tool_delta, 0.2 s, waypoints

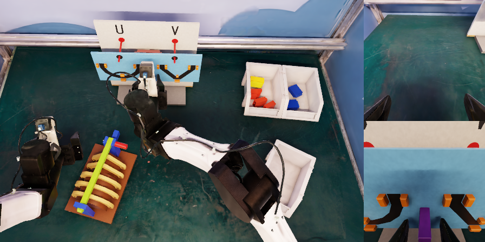R -68 706 522, 0 19 98, 100 0 0, 39. L -329 794 372, -12 47 88, 99 2 13, 97. Camera 859, 3 88 48, 100 -3 0

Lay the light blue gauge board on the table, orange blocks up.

R497500499500499499501 L500500500
